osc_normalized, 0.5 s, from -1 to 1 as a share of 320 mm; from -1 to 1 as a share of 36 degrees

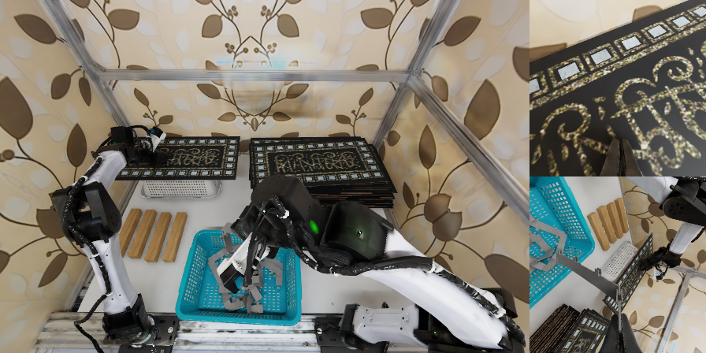R 153 4 376, 35 71 -62, 27 55 79, 1. L 579 358 155, 64 -37 -67, -49 -87 1, 0. Camera -56 -58 798, 64 1 -77, 1 -100 -1

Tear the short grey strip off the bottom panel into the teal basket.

[0.000, 0.000, 0.000, 0.000, 0.000, 0.000, 1.00, 0.000, 0.000, 0.000, 0.000, 0.000, 0.008, 1.00]
